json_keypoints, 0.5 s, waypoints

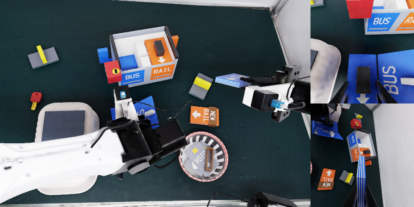R 261 -242 268, 55 67 -50, 71 -6 70, 9. L 243 14 101, 68 14 -72, 19 -98 0, 38. Camera 1 2 714, 43 -10 -90, -5 -99 9
{"right": {"points": [194.6, -321.9, 328.5, 250.2, -241.0, 257.8, 271.1, -242.9, 278.3]}, "left": {"points": [161.0, -2.3, 187.2, 248.3, -14.8, 100.7, 237.0, 42.6, 100.8]}}

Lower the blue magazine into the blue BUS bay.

{"right": {"points": [193.9, -321.5, 328.6, 253.3, -241.2, 261.5, 267.6, -242.6, 275.3]}, "left": {"points": [170.3, -1.4, 170.7, 256.3, -15.7, 83.2, 246.5, 41.9, 83.7]}}
